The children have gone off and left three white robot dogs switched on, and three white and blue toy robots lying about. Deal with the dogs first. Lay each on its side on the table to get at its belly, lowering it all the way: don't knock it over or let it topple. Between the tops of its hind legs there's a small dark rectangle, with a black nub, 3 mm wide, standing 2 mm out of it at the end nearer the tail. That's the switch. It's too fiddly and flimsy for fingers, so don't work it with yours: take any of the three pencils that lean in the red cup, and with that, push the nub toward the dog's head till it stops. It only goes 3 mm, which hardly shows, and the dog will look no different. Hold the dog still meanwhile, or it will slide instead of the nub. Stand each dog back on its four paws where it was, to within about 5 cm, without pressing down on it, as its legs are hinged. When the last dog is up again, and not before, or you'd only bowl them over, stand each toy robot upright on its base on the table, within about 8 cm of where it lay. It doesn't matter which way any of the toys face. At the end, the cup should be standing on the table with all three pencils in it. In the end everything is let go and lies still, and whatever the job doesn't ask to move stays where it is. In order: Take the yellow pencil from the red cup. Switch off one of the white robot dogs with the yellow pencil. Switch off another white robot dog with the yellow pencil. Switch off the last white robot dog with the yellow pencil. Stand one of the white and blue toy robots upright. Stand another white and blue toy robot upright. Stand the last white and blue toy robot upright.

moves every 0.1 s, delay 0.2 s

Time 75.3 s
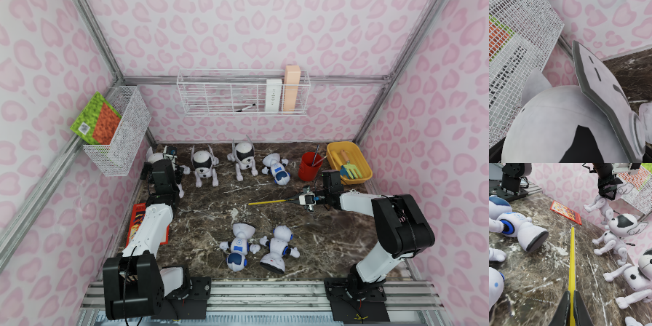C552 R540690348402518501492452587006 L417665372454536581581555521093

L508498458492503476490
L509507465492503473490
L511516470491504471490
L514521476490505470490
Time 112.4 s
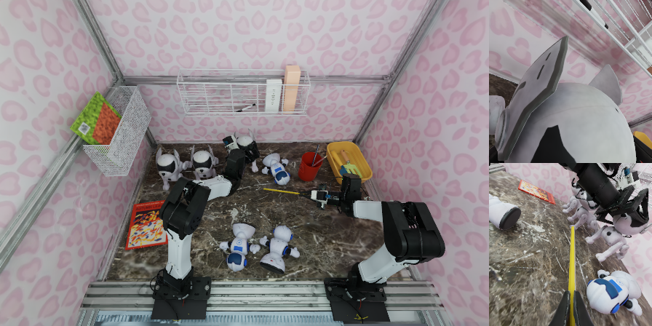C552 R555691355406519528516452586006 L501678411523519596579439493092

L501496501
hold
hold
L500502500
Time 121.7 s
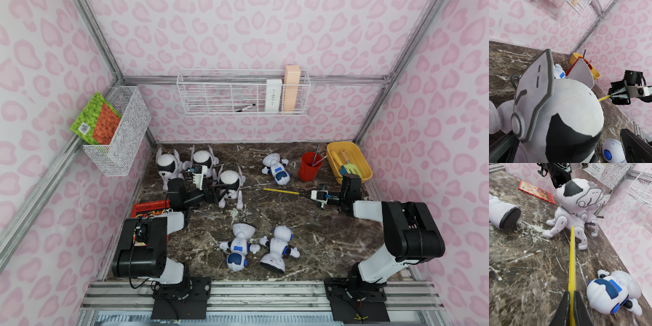C552 R555691355406519528516452586006 L475681361582515555551439439097

L498512491500486518500
L498513493502483521500
L497518494501482523500
L495526494498480524500
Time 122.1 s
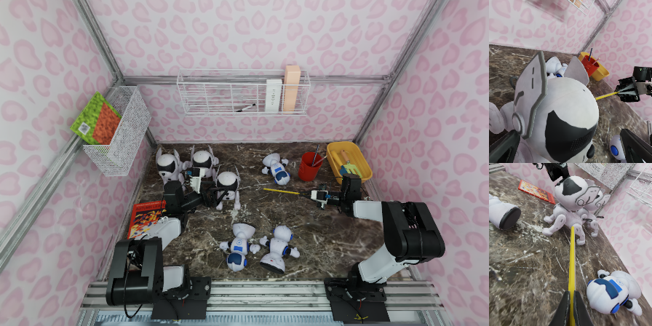C552 R555691355406519528516452586006 L476677359576519563563452439097

L494528494497480525500
L493529494497480526500
L491530495496479527500
L488530496496478528500
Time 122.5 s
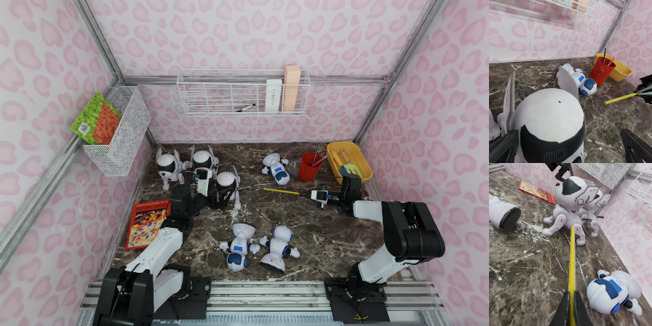C552 R555691355406519528516452586006 L480675356561525575579475444097

L486527496497477529500
L486522497499477529500
L486516498500477529500
L486512499501477528500
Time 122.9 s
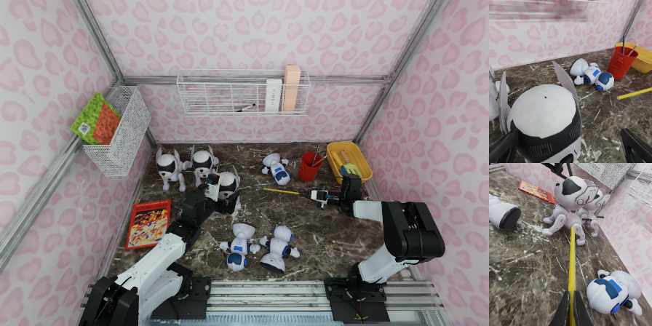C552 R555691355406519528516452586006 L483677354545532583589494454097

L487510500501477528500
L487512500502477529500
L488512499502477529500
L488510498503477529500
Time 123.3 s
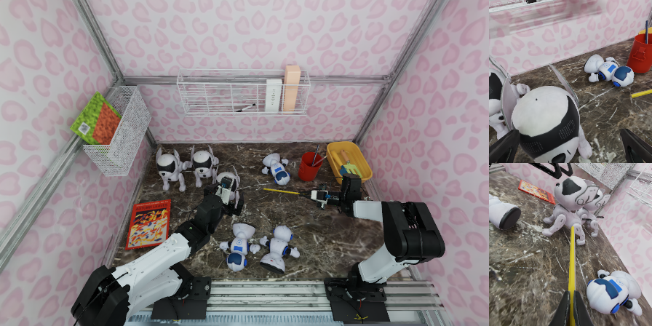C552 R555691355406519528516452586006 L487676353527533591593516466097

L490507498504478528500
L491506498505478528500
L492507499505478527500
L494508500506478527500
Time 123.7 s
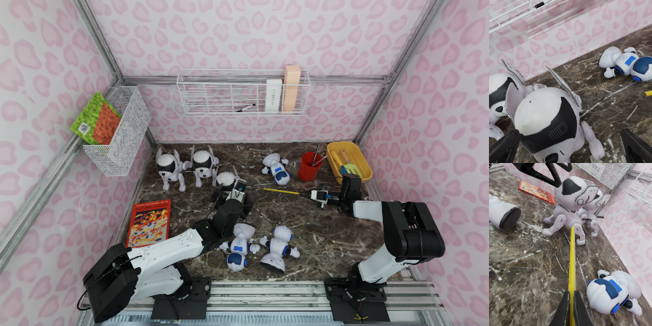C552 R555691355406519528516452586006 L491677353505530595590541483097

L490506500505482521500
L489506500503485517500
L489505500502489513500
L494506500501491512500
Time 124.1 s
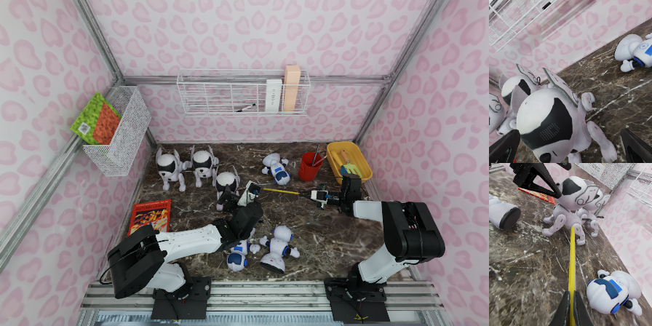C552 R555691355406519528516452586006 L492678353490525596584554494097

L496511499500493512500
L497511499499493512500
L497511499499493512500
L497510499499494512500
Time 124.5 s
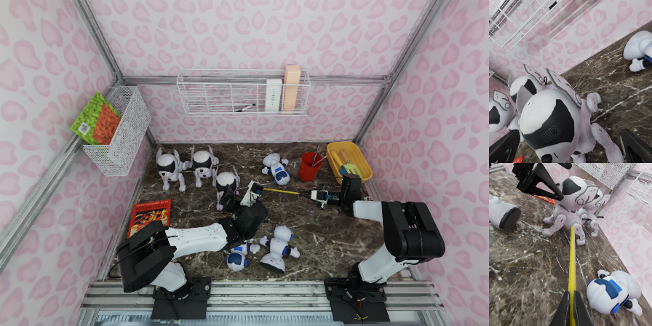C552 R555691355406519528516452586006 L494679354485522596581558499097

L494510498498494511500
L491509497498495510500
L491507497498495509500
L490509497498496509500
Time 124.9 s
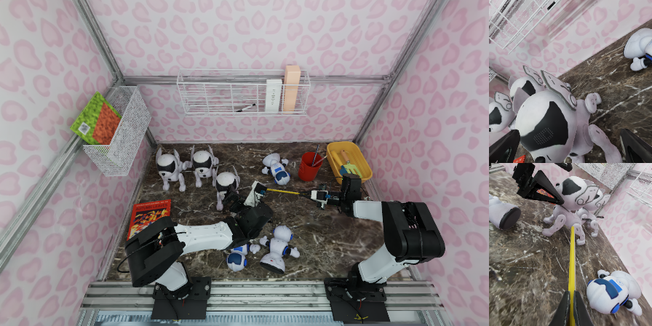C552 R555691355406519528516452586006 L496679355483521596580560501097

L490509497498496509500
L490509496498496509500
L491509496498497508500
L493508497498498507500
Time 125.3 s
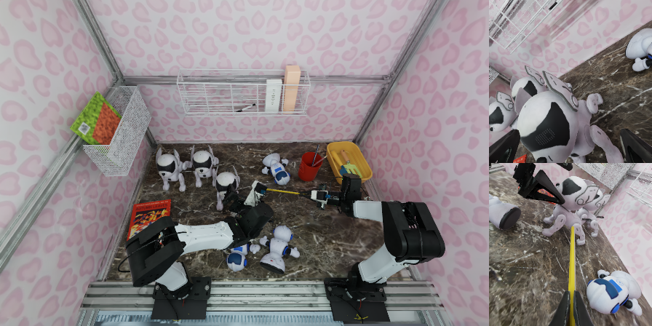C552 R555691355406519528516452586006 L495680355480521596578562503097

L495506498498498505500
L497505498498499503500
L498504499
hold
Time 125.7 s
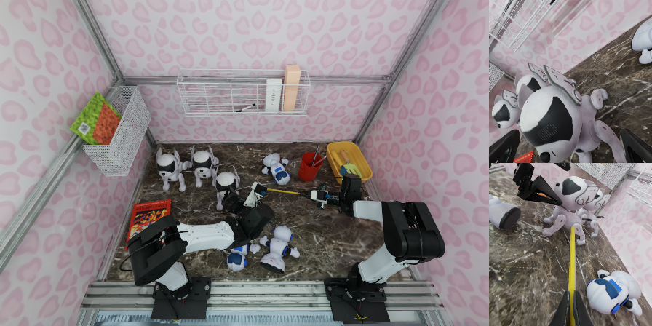C552 R555691355406519528516452586006 L493682354477521595575567503097

hold
hold
hold
hold
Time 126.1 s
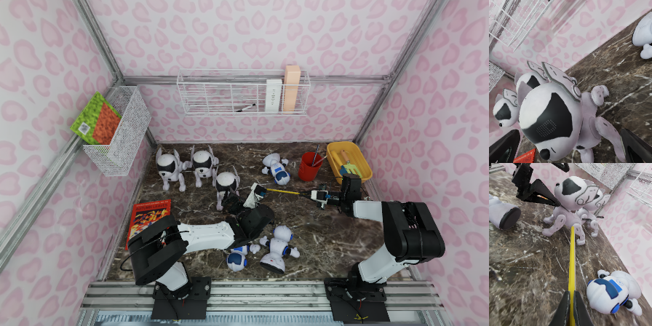C552 R555691355406519528516452586006 L493682354477521595575567503097

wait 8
L494499496501496499500
L489499493501492499500
L484499491501490500500
L482499490501489501500
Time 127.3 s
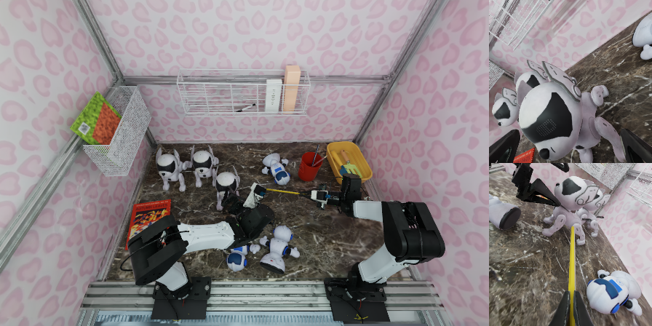C552 R555691355406519528516452586006 L492682354476522595576565504097

L480502490500490503500
L481503490500491504500
L485503492500493505500
L490505495501491505500
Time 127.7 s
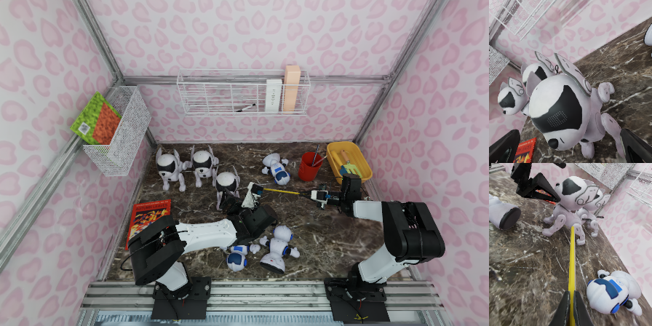C552 R555691355406519528516452586006 L489681352469523592578562511097

L493506498503488504500
L495507500504486503500
L491506497504488504500
L487502495503492505500
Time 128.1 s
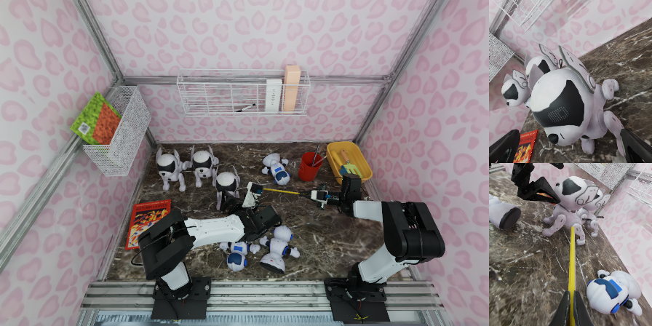C552 R555691355406519528516452586006 L490683353461523589577560519097

L485498493502496506500
L488495494502498507500
L492495496501499507500
L493495497501500507500
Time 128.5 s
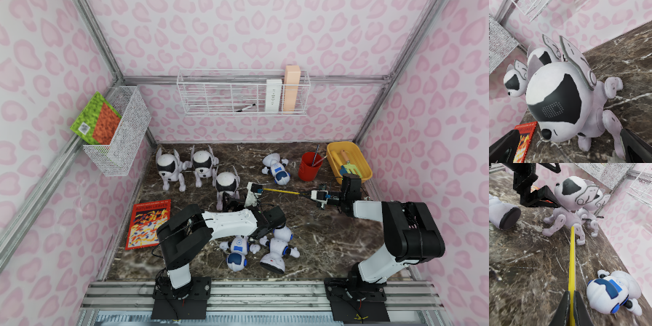C552 R555691355406519528516452586006 L489685352455522587577559525097

L496496498501500506500
L498498499500500505500
L498500499500500503500
hold
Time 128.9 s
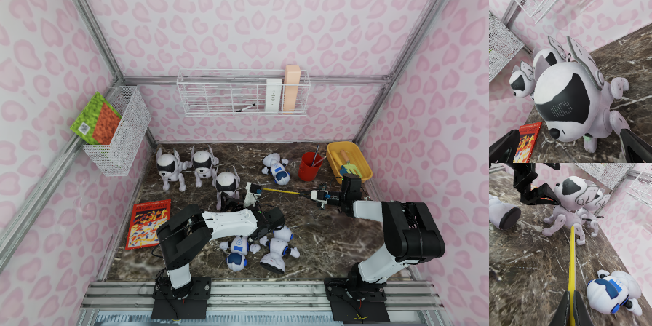C552 R555691355406519528516452586006 L487683351454519587574562526097

hold
L500502500
L500502500
hold
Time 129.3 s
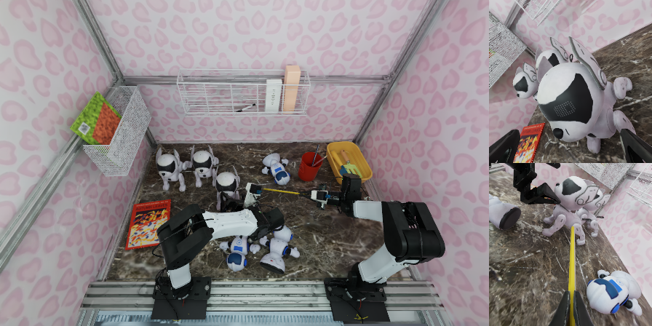C552 R555691355406519528516452586006 L487683351453518587573563526097

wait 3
L497504510499498500500
L494506519499496500500
L490507523499494500500
L487508523499493500500
L489507521499494500500
L492506520499495500500
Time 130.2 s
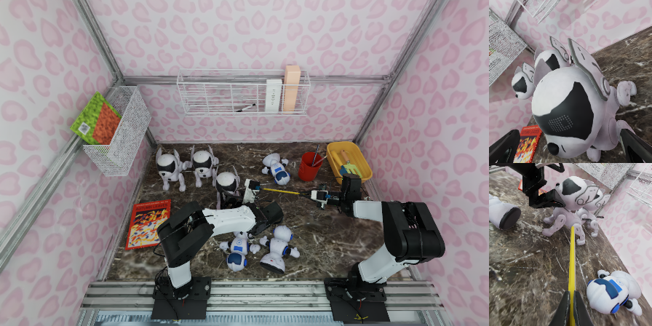C552 R555691355406519528516452586006 L485684357449518584572563530097

L493503518499496499500
L495502517
L496500515
L496501513
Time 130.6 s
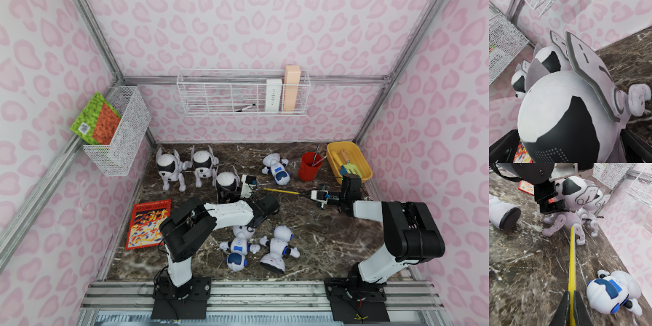C552 R555691355406519528516452586006 L482686362444518581569565533097

L495502510500499498500
L494501508
L494501508500499497500
L492503507499499497500
